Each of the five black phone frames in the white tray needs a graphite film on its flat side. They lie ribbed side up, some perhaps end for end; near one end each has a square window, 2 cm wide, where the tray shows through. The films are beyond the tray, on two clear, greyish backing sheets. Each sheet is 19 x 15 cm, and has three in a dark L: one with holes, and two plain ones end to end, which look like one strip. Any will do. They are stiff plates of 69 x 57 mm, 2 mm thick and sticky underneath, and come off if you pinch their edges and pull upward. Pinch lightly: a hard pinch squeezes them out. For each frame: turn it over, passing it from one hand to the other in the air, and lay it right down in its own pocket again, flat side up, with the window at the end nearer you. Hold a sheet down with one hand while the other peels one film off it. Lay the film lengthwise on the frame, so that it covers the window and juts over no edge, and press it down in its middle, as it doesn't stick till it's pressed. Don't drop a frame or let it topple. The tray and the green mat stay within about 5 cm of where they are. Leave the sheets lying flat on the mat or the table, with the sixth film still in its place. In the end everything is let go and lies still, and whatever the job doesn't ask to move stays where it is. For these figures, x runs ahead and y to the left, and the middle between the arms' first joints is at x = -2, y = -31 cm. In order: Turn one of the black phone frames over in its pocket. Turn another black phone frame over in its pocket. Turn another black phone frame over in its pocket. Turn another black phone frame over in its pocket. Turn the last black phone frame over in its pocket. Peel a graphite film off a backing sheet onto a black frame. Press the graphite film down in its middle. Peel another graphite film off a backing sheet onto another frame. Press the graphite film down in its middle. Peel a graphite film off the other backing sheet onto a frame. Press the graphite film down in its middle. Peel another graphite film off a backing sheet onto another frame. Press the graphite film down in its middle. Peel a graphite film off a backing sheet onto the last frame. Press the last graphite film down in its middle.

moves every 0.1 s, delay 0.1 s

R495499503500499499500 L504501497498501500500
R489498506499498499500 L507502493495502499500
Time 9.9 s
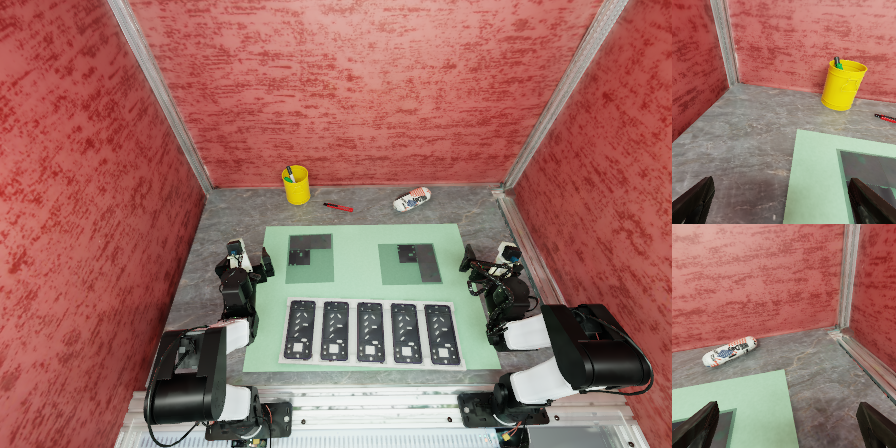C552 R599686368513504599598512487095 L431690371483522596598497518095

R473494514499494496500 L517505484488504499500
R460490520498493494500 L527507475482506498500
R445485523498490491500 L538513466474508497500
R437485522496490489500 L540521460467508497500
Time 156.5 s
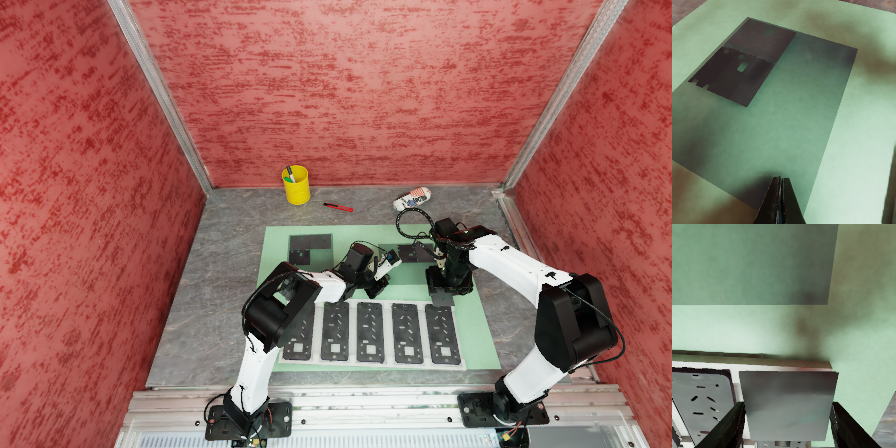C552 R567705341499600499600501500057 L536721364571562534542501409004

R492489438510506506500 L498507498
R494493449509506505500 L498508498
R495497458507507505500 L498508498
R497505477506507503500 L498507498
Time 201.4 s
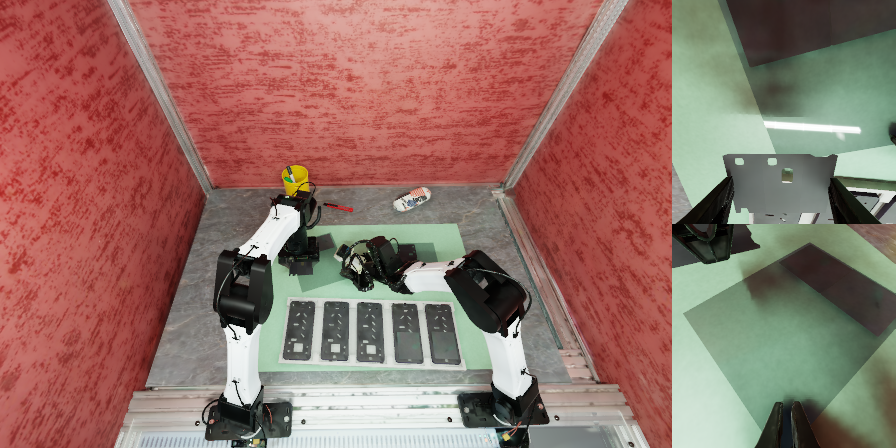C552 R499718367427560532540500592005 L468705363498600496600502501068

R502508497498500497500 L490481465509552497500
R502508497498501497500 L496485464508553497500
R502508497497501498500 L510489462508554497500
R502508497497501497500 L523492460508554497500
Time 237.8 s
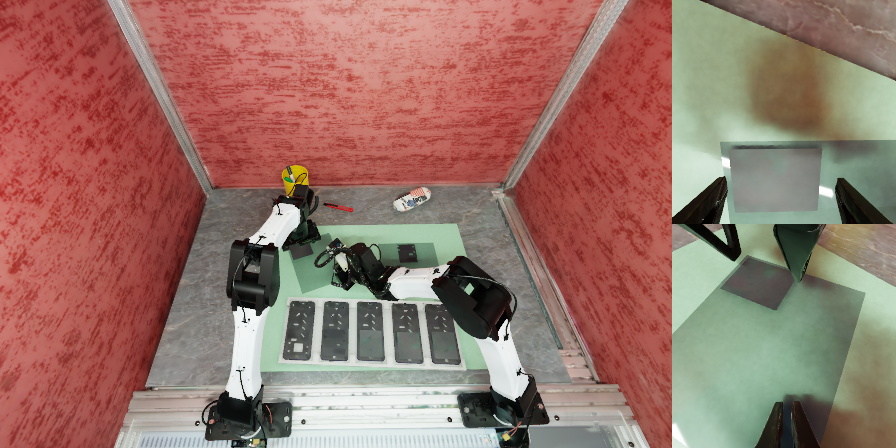C552 R493718372443561555570501572005 L466718393495598520594498534077

R503508499
R502507499
R502507499
R502507499
R502507499
R502507499 L500501499
R502507499 L500502499
R502507499 L500505498499500500500
R502507499 L500508498498500501500
R502507499 L500509498
R502507499 L500512497497500501500
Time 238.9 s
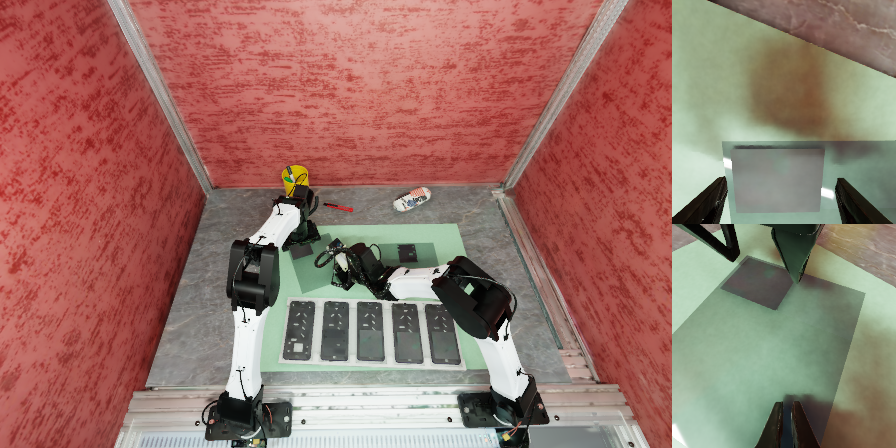C552 R493718372443561555570501572005 L465719392494598520594499534077

R502507499 L500514496497500501500
R502507499 L500514496496500500500
R502507499 L500514496497500500500
R502507499 L500514496497500500500
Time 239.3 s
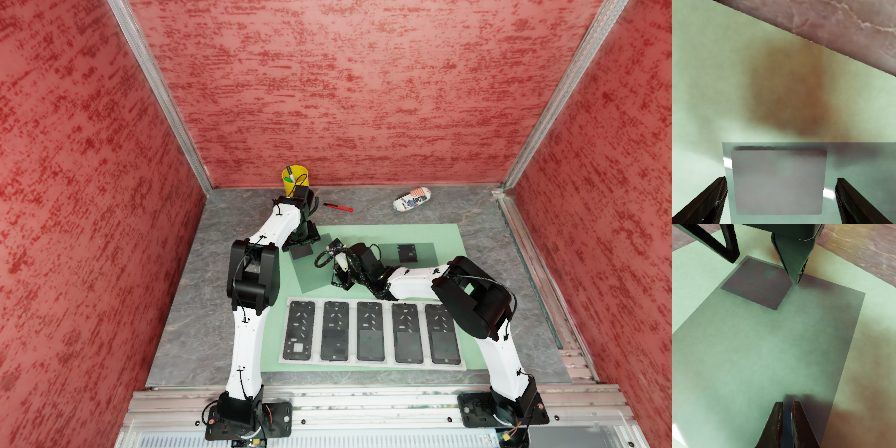C552 R493718372443561555570501572005 L465719392494598519594500534077

R502507499 L500512497497500500500
R502507499 L500511497
R502507499 L500511497
R502507499 L501511498
R502507499 L501510498498500500495
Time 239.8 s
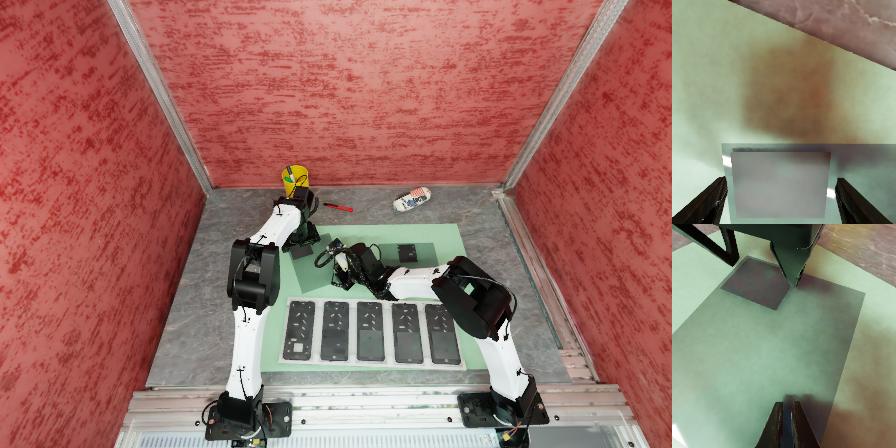C552 R493718372443561555570501572005 L465721392493598518594500534077

R502507499 L501506499499500500495
R502507498 L501504499499500500494
R502507499 L501504499499500500494
R502507498 L501504499499501500494
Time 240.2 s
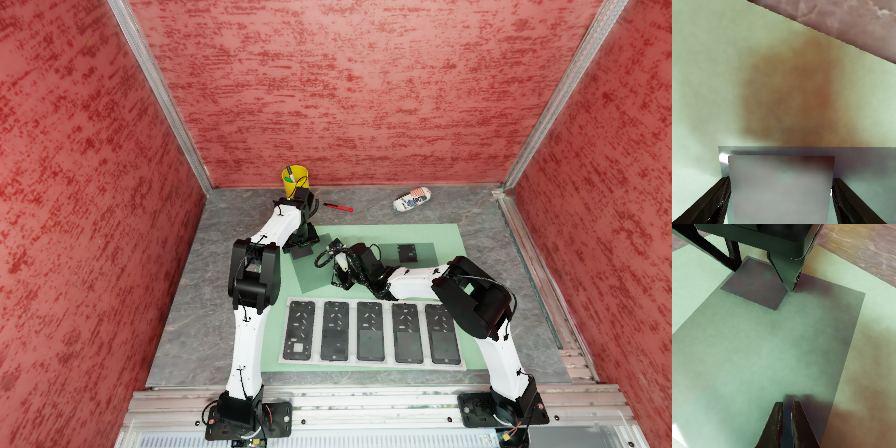C552 R493718372443561555570501572005 L465721392493598517594501534070

R502507499 L501504499499501500494
R502507498498500498500 L501503499499501500494
R502507498 L501503499499501500495
R502507498 L500503499
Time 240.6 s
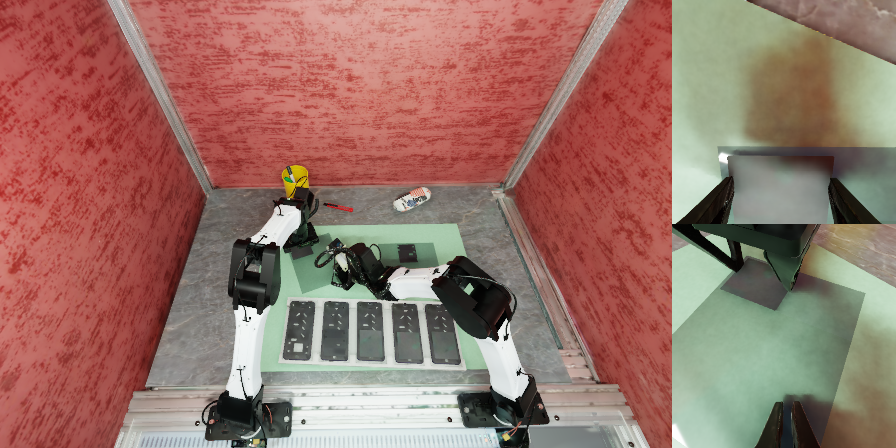C552 R493718372443561555570501572005 L465721392493598517594500534067

R502507498 L500503499499501500507
R502507498 L501503499
R502507499 L500503499
R502507499 L500503499
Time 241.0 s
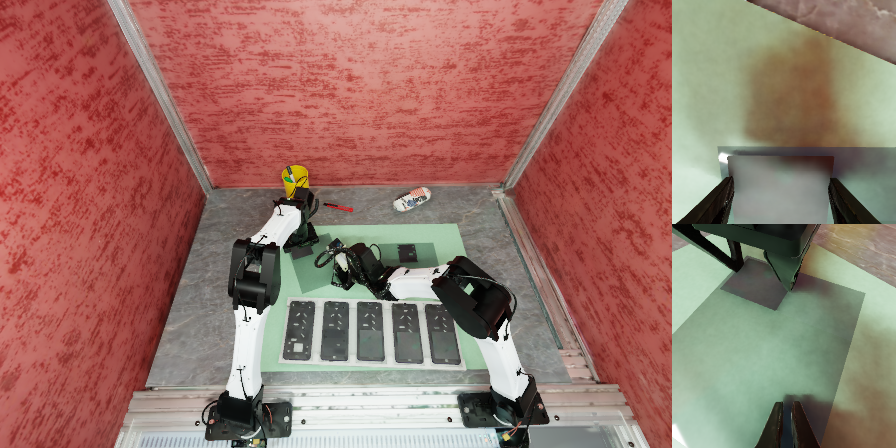C552 R493718372443561555570501572005 L465721392493598517594500534067

R502507499 L501503499
R502507499 L501503499
R502507499 L501503499
R502507499 L500503499
R502507499 L500503499
R502507499 L501502499
R502507499 L501501499
R502507499 L500497499
R502507499 L500493499
R502507499 L500489499
R502507499 L501484499
R502507499 L501477499
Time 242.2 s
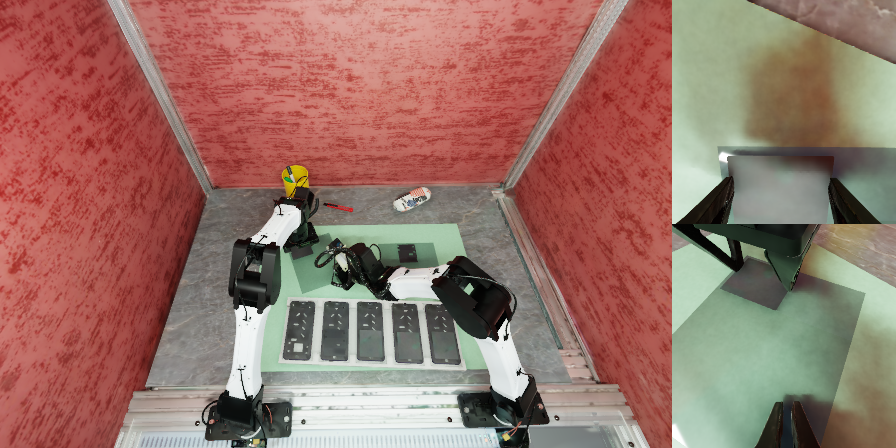C552 R493718372443561555570501572005 L465721392493598516594501534067

R502507499 L501470498
R502507499 L500460499
R502507499 L500453499
R502507499 L500451498
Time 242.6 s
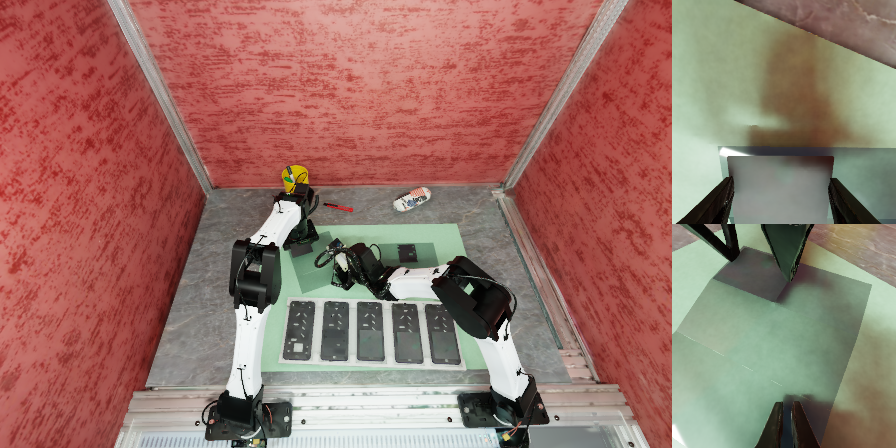C552 R493718372443561555570501572005 L465717392493599515594501534067

R503507498498501498500 L499454495502503500500
R503507498498501498500 L497463483500510500500
R502507498498501498500 L495467475500518500500
R502507498498500498500 L493463464502528500500
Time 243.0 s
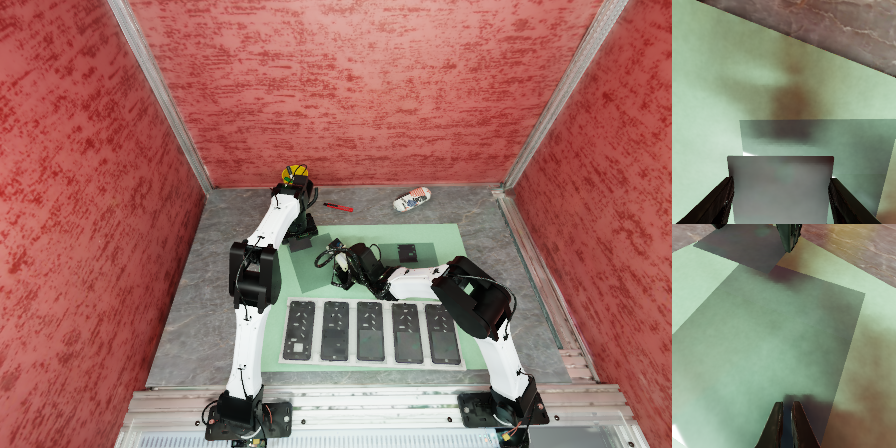C552 R493718372443561555570501572005 L465711389493599512595503530067

R502507498497500498500 L492454462506535498500
R502507498498500498500 L492449463509541497500
R502507498498500498500 L493451466511544496500
R503507498498501498500 L494457465510546496500
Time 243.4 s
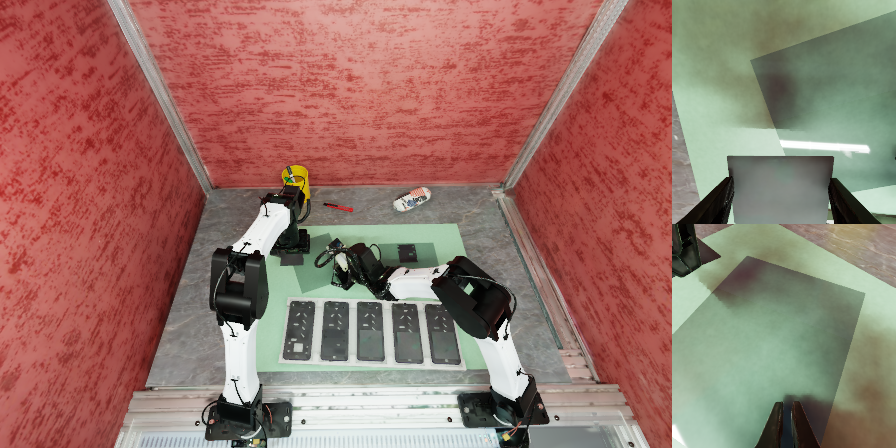C552 R493718372443561555570501572005 L461706374496600508600504499067

R502507498498500498500 L495463463509547496500
R502507498497500498500 L500469460509548496500
R502507498498500498500 L503473456509549496500
R502507498498500498500 L511480451510551496500
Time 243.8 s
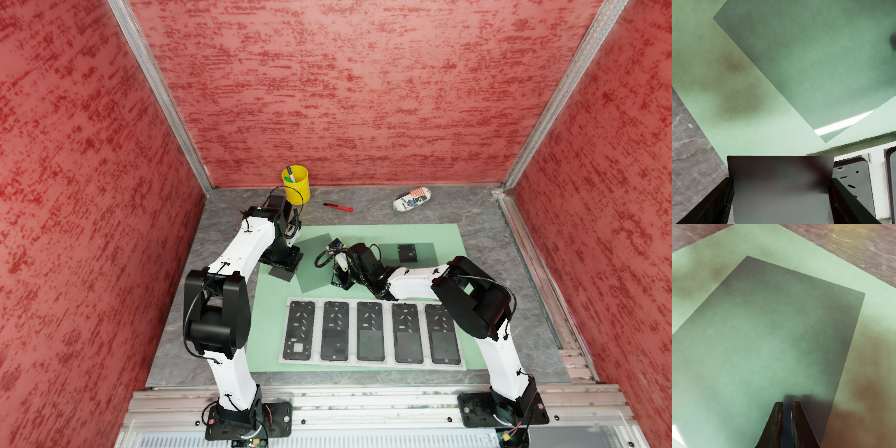C552 R493718372443561555570501572005 L457701359503600508590501457067

R503507498498501498500 L517487448511553495500
R502507498498500498500 L523493445512554495500
R502507498498500498500 L529498444513555494500
R502507498497500498500 L531499446513555494500
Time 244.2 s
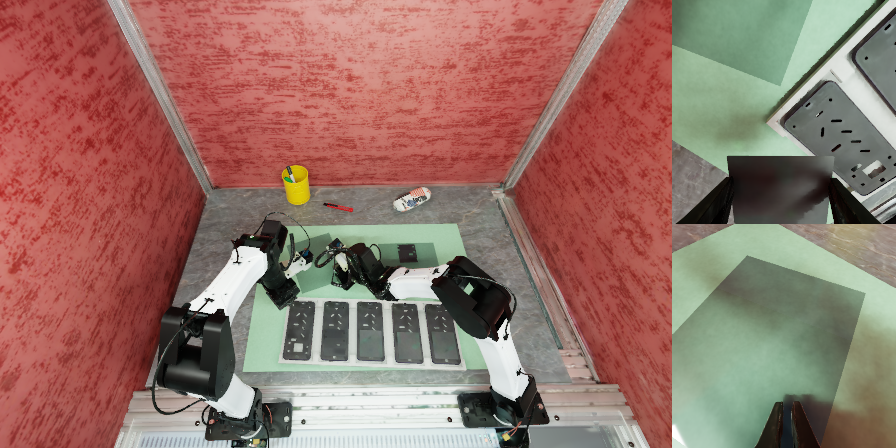C552 R493718372443561555570501572005 L459702339509599506560500420067

R502507498497500498500 L530501447513554493500
R502507498498500498500 L527501457512546493500
R503507499498501498500 L523503464511539493500
R503507499498501498500 L518506480509527493500
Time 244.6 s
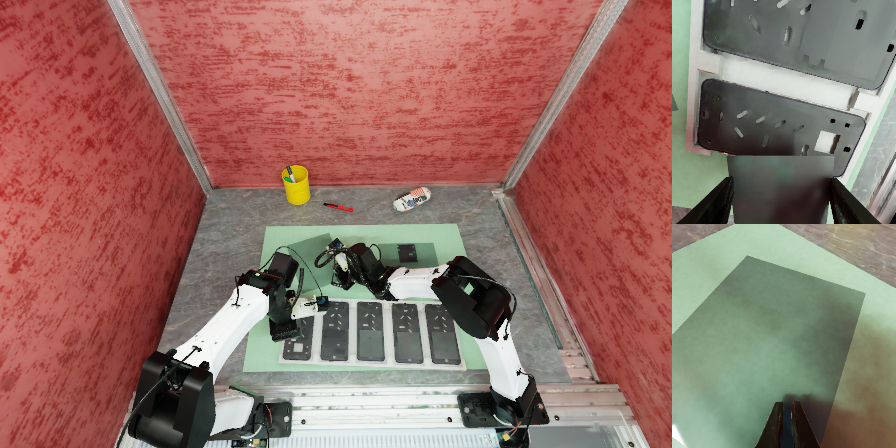C552 R493718372443561555570501572005 L466707320515599505509503401067

R502507498498501498500 L514511491508517494500
R502507498498500498500 L511511500507510494500
R502507498497500498500 L510510504507506494500
R502507498498500498500 L510503506507504494500
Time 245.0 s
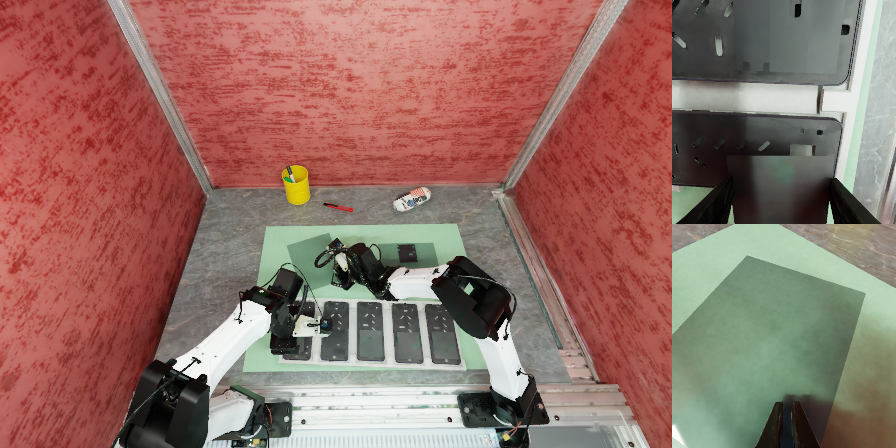C552 R493718372443561555570501572005 L467713316516599504497504400067

R502507498498500498500 L510499506506503494500
R503507498498501498500 L510494506505503494500
R502507498498500498500 L509493504505503494500
R502507498498500498500 L508493502504502495500
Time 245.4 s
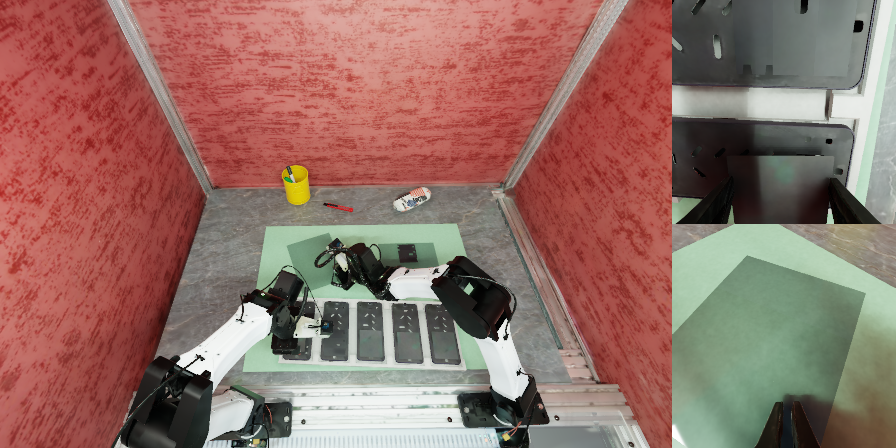C552 R493718372443561555570501572005 L468715317517598506496507400067

R502507498497500498500 L508493501504502495500
R502507498498500498500 L506493501503502496500
R502507498498500498500 L505494501503501497500
R503507498498501498500 L503496500
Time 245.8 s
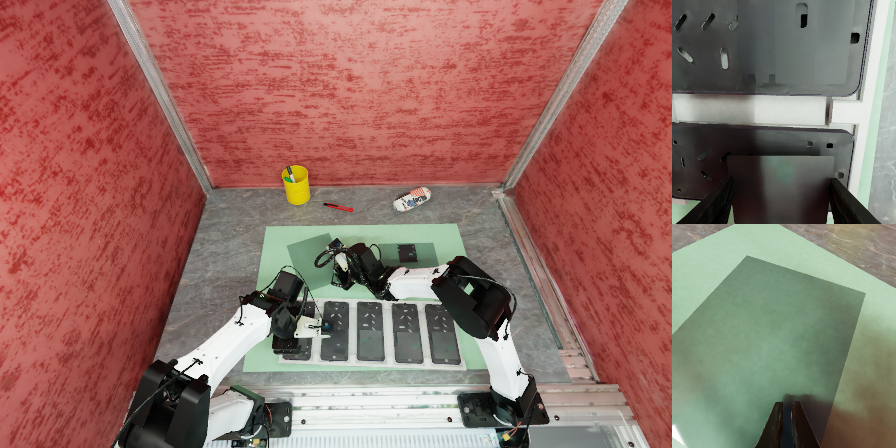C552 R493718372443561555570501572005 L469714318520598508495509401067

R502507498498501498500 L501498500
R502507498498500498500
R502507498498500498500
R502507498498500498500
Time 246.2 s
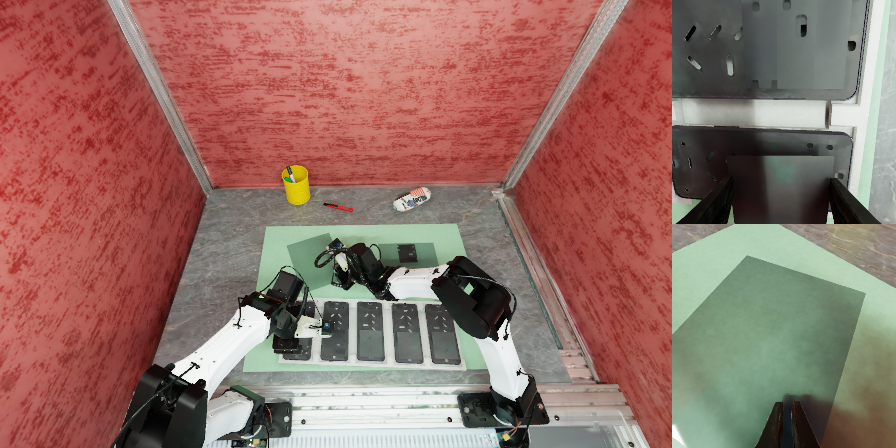C552 R493718372443561555570501572005 L470713318522597509494510401067

R502507498498500498500 L500502499499500500500
R502507498498500498500 L500504498498500501500
R502507498498500498500 L500506497496500502500
R502507498497500498500 L501509496495500502500
R502507498498500498500 L500508497495500502500
R502507498498500498500 L500508497496499502500
R502507498498501498500 L499508497496499502500
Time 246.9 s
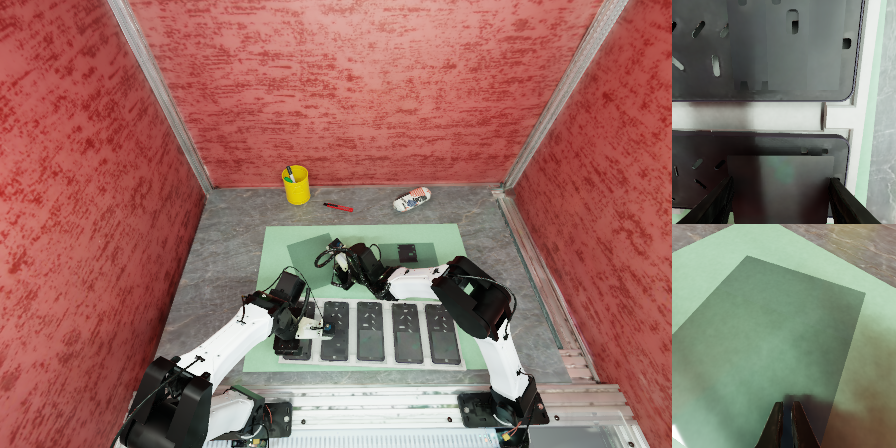C552 R493718372443561555570501572005 L470715317520598505493507400067

R503507498498501498500 L499509497495499502500
R502507498497500498500 L498509497495499503500
R502507498498500498500 L498508497495499502500
R502507498498500498500 L499505498497499502500
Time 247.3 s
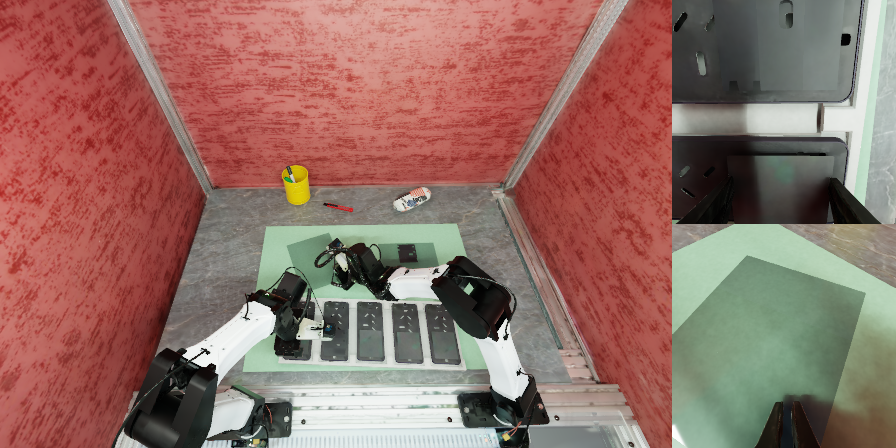C552 R493718372443561555570501572005 L470717316519598502493503400067

R503507498498501498500 L499504499
R502507498498500498500 L499503499
R502507498497500498500 L499503499
R502507498498500498500 L499503499
R502507498498500498500 L499503499
R502507498498501498500 L499502500
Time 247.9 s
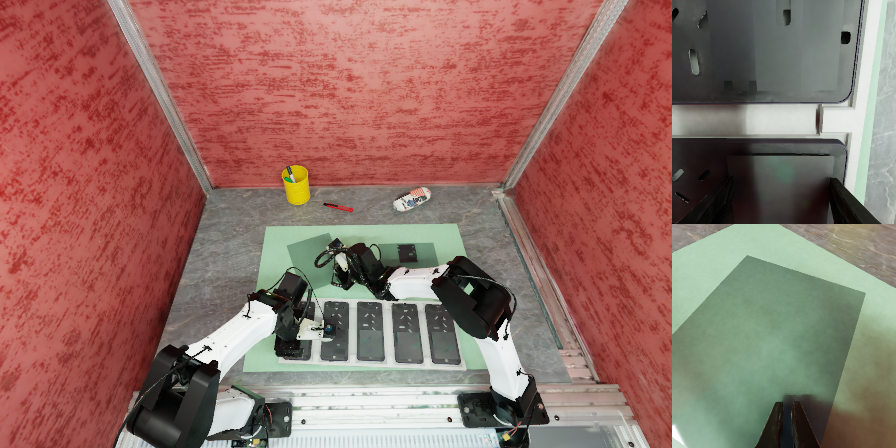C552 R493718372443561555570501572005 L470718315518598501493502400067

R503507498498501498500
R502507498497500498500
R502507498498500498500
R502507498498500498500
R502507498498500498500 L499500501500500500514
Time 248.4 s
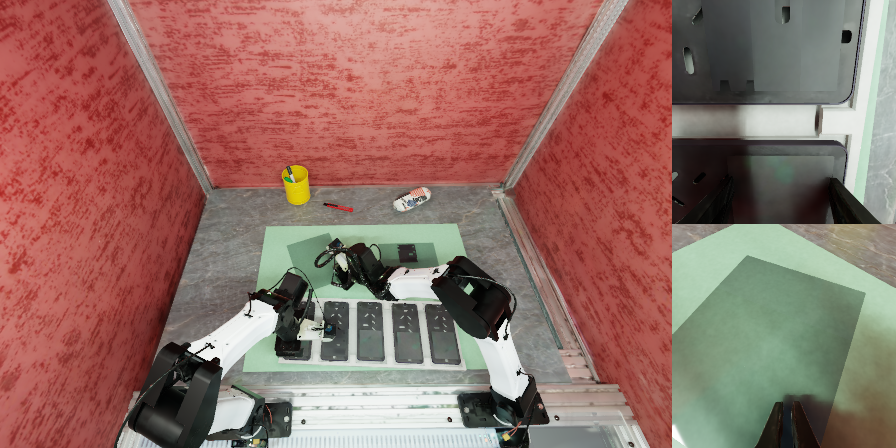C552 R493718372443561555570501572005 L470718315518598500494501400067

R502507498498500498500 L499500501500500500508
R502507498498500498500
R502507498498500498500
R502507498498500498500
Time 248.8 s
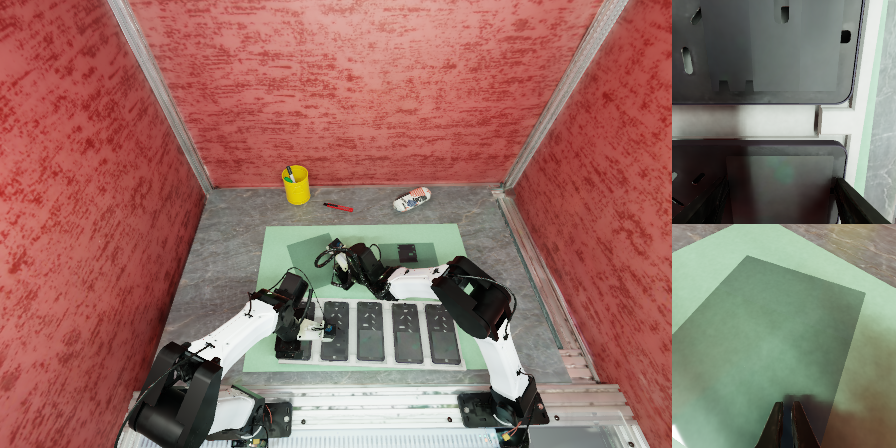C552 R493718372443561555570501572005 L470719315518598499494501400076

R502507498498500498500
R502507498498500498500
R502507498498500498500 L501494503503500499500
R502507498498500498500 L502489505506500498500
R502507498498500498500 L503484507509500496500
R502507498498500498500 L504479509511500495500
R502507498498500498500 L503484506508500496500
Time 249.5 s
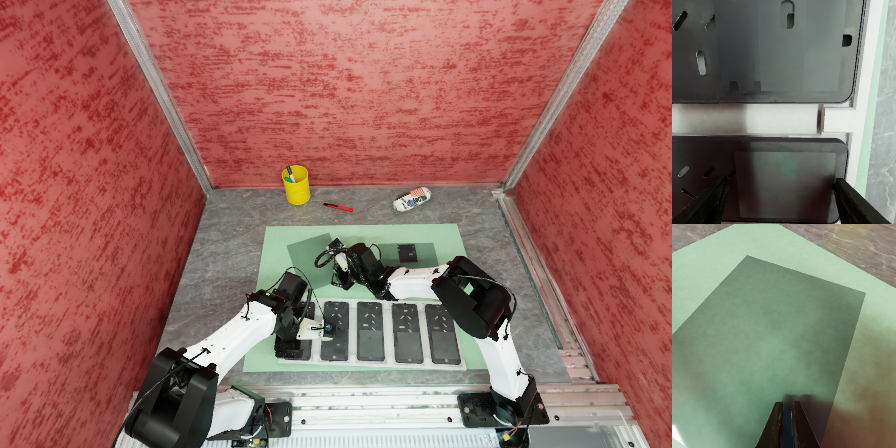C552 R493718372443561555570501572005 L470715317520598505494507400076

R502507498498500498500 L502491503505500498500
R502507498498500498500 L501496501502500499494
R502507498498500498500 L500497501501500500494
R502507498498500498500 L499498500501500500488
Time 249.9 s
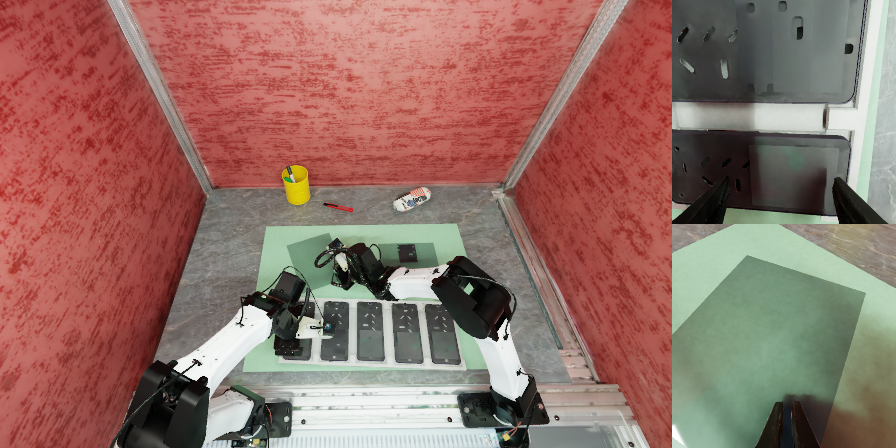C552 R493718372443561555570501572005 L470714317521597508494509401072

R503507498498500498500 L498499500501500500488
R502507498498500498500 L498499500500500500488
R503507498498501498500 L499499500500500500488
R503507498498501498500 L499500499500500500488
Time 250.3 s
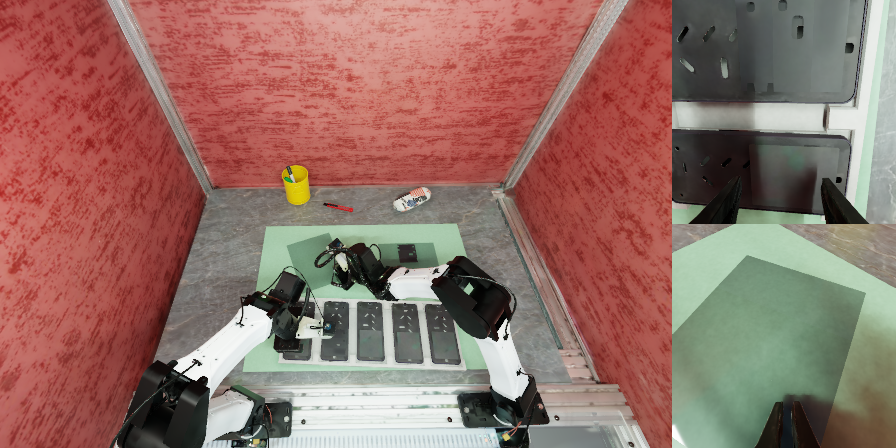C552 R493718372443561555570501572005 L470714317521597508494509401055

R502507498498500498500 L498502499499500501488
R502507498497500498500 L498506497497500502488
R502507498498500498500 L497510495494500503488
R502507498498500498500 L497512494493500503488
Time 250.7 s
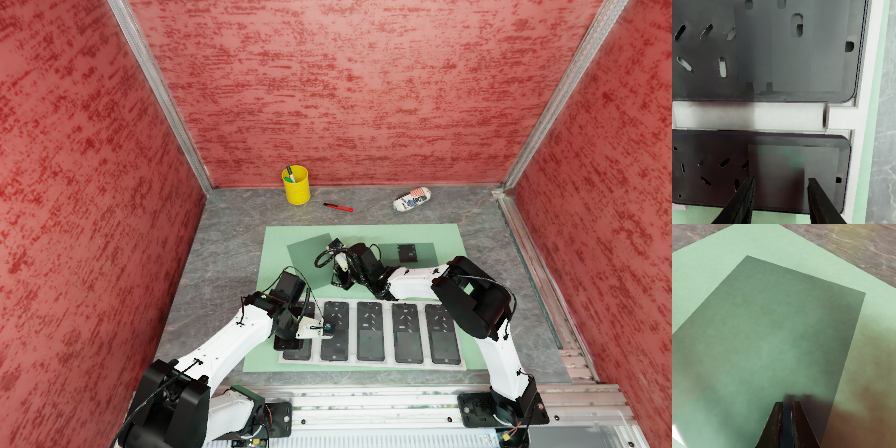C552 R493718372443561555570501572005 L470715317520598507494508400036

R503507498498501498500 L497512494494500503488
R503507498498501498500 L498507496496500502488
R502507498497500498500 L498507497497500501488
R502507498498500498500 L498508498498500501489
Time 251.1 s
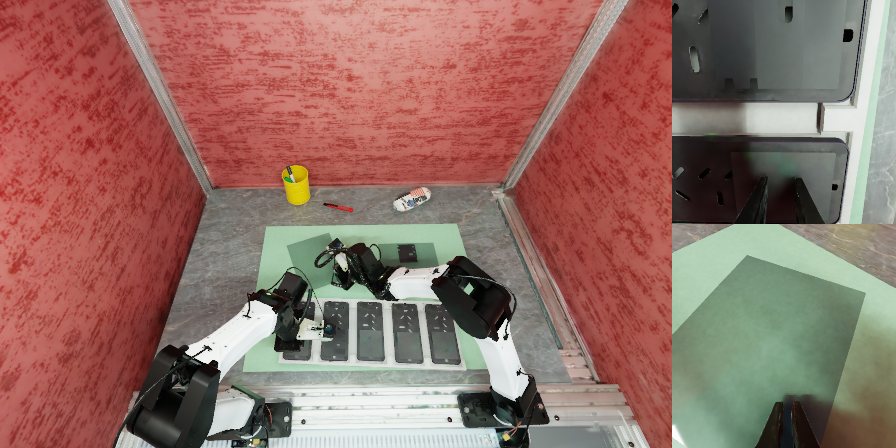C552 R493718372443561555570501572005 L469718315517598501494502400016

R502507498498500498500 L498510498498501501491
R502507498498501498500 L498511498498501501495
R502507498498500498500 L498512497
R502507498497500498500 L497513496
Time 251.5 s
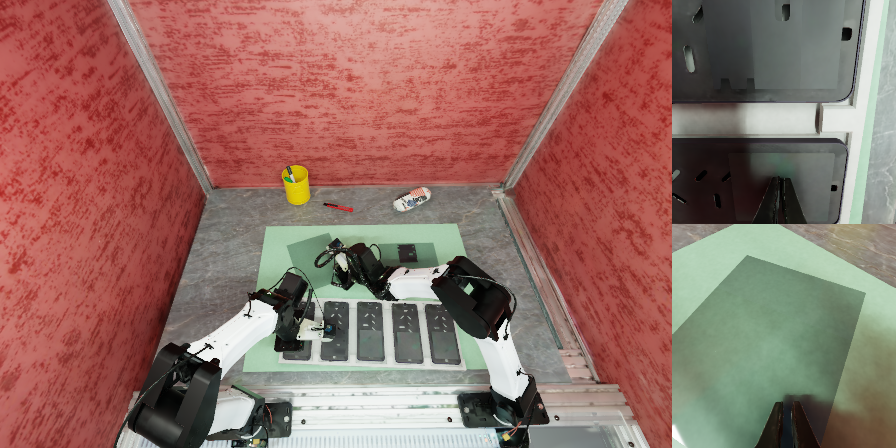C552 R493718372443561555570501572005 L469718315517598500494501400005

R502507498497500498500 L497513496
R503507498498500498500 L497513496
R503507498498501498500 L497513496
R503507499498501498500 L497513496
R503507498498501498500 L497513496
R502507498498500498500 L497513496
R502507498498500498500 L497513496
R502507498498500498500 L497513496
R502507498498500498500 L497513496
R502507498497500498500 L497513496
R501505499497500498500 L498510497
R501503500498500498500 L498506497
R500497501498501498500 L498499498499500501500
R499491502 L498493498
R499481501 L499482499
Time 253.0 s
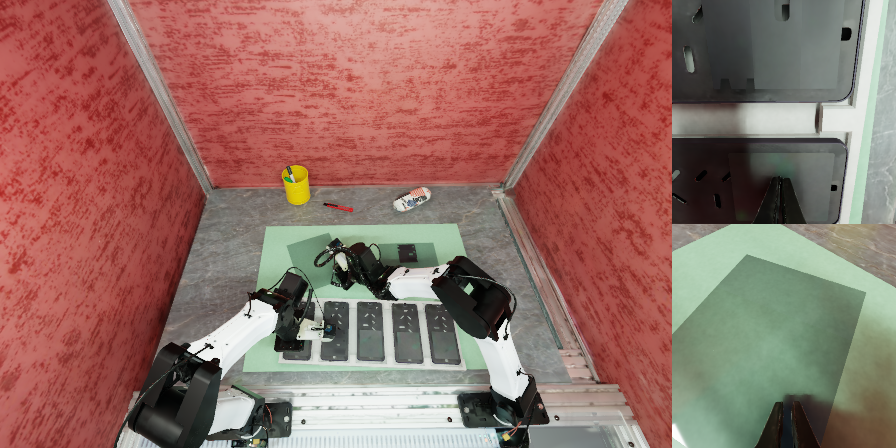C552 R493718373443562554570501572005 L469718315517599500493501400004

R499469501 L499471499
R499456501 L499462499500500499540
R499442501 L498459496500500500540
R502434502503501503540 L494465496500497498540
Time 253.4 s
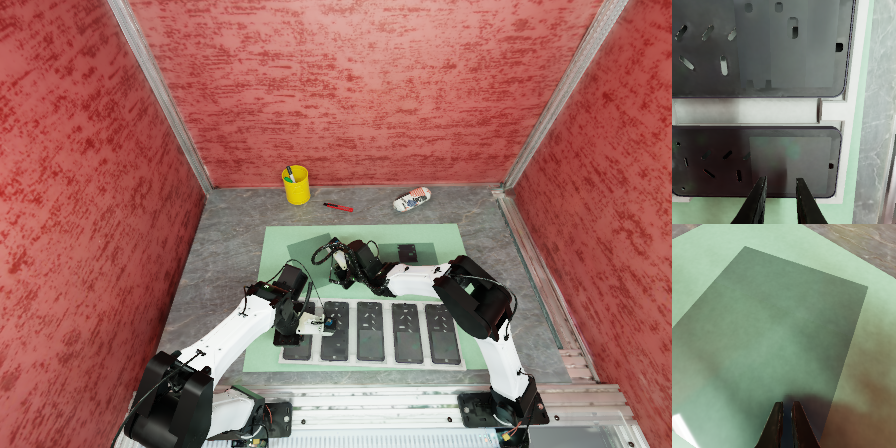C552 R494718371447568551570501571005 L470708317518598502494504400043

R503428504505502505540 L490470497500494497540
R518432503507505507540 L481473504504485492540
R533438501508507507540 L477472511508479487523
R555442498509512507540 L473468520514472482508
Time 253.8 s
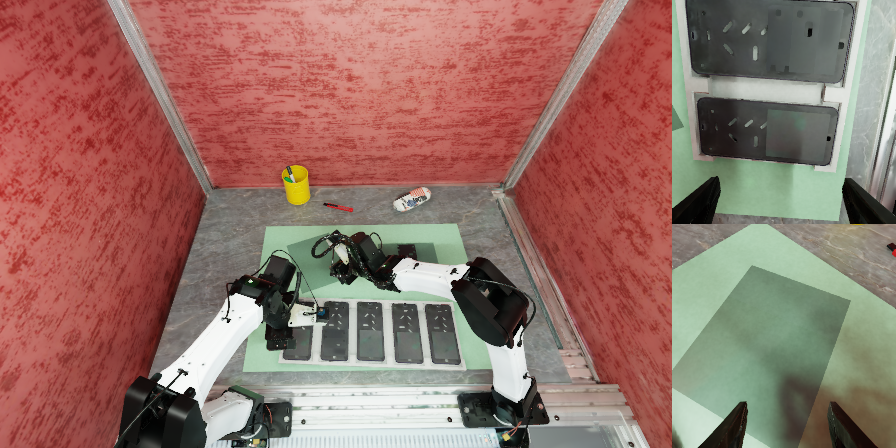C552 R496707370447567552570501571063 L465700319520598508505507400090

R571442500511516507522 L473466525518469479500
R578438503514518508507 L473465529520467477500
R577434504516518509500 L474466532521467475500
R575434503517518510500 L474465534522467474500
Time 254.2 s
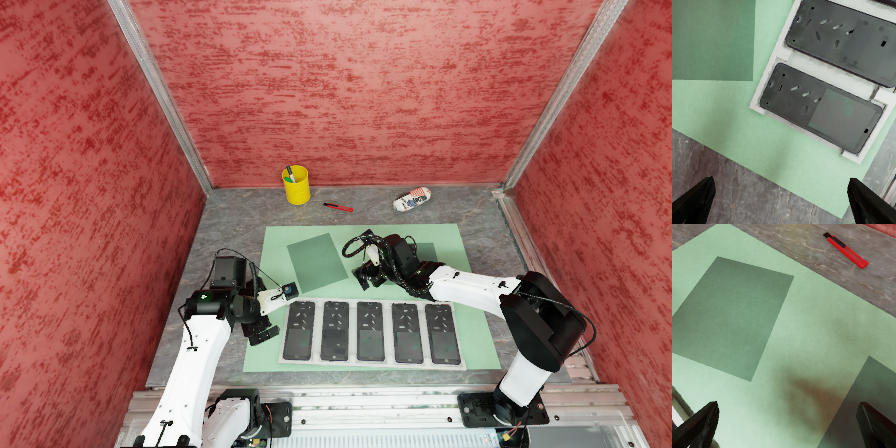C552 R519699366455566560580499561095 L452690327528589536542522412094

R576437501516518509500 L474464537523467474500
R577441499515517508500 L473460539524466474500
R579444498515517507500 L471458541526466475500
R580449494513516506500 L469456542527465475500
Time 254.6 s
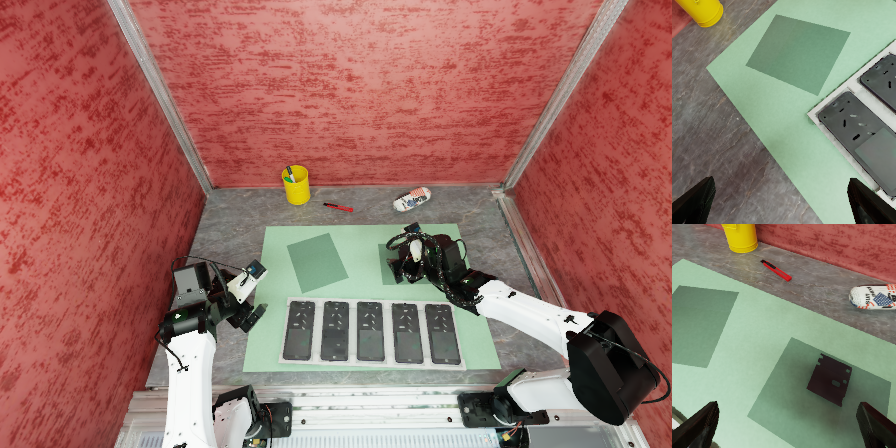C552 R544686366464556575590498544095 L441681336526573563577524441094

R579454490512515505500 L466454542528464475500
R577456488511514504500 L465452541527465476500
R575458486510512503500 L464452539527465478500
R573460485510511503500 L468458532523470483500
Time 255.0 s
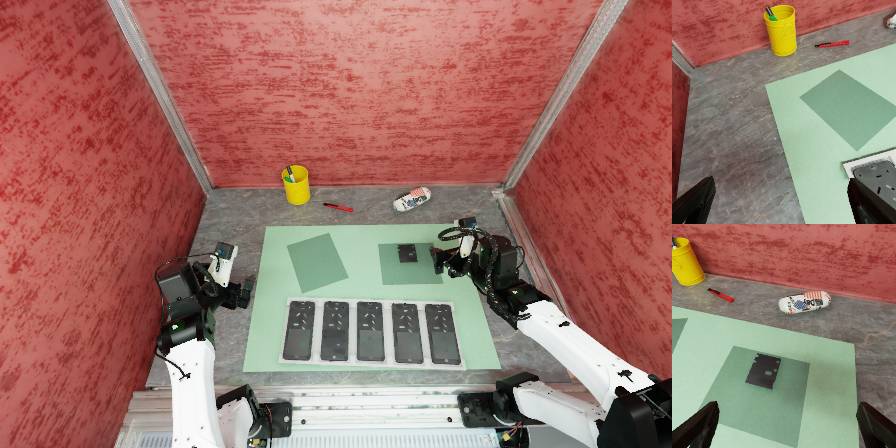C552 R573674365480546587597499522095 L432671346513553584596513476094

R571462484509510503500 L473466525519475487500
R560465484509507502500 L481475517514484492500
R550466485509505501500 L489483511510491495500
R529466490509500500500 L494488507508495498500
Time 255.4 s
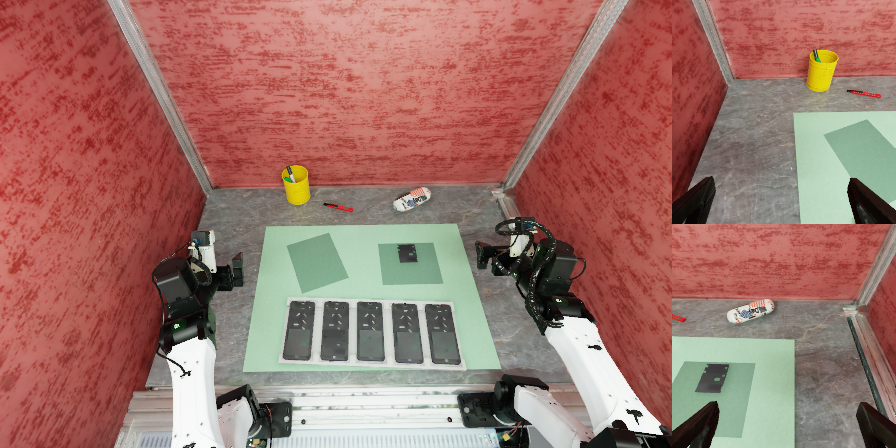C552 R599668361496542591600502503095 L425664352499540592600502500094

R515464493510498499500 L496492505506497499500
R502466496510496498500 L497493504505498500500
R497470497509496498500 L498493504505499501500
R497471497509497498500 L499494503504499501500
